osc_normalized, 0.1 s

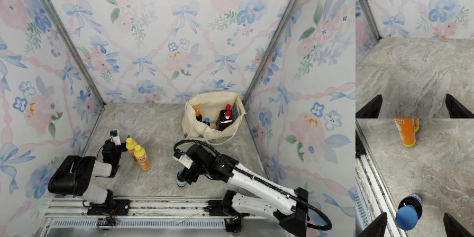R 137 -75 182, 24 53 -82, 88 -48 -5, 74. L 362 311 93, 95 10 -29, 10 -99 -2, 92. Camera -126 -41 889, 63 0 -78, 0 -100 1

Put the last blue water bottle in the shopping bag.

[-0.045, 0.006, -0.056, -0.030, 0.008, 0.033, -0.58, 0.000, 0.000, 0.000, 0.000, 0.000, 0.000, -1.00]
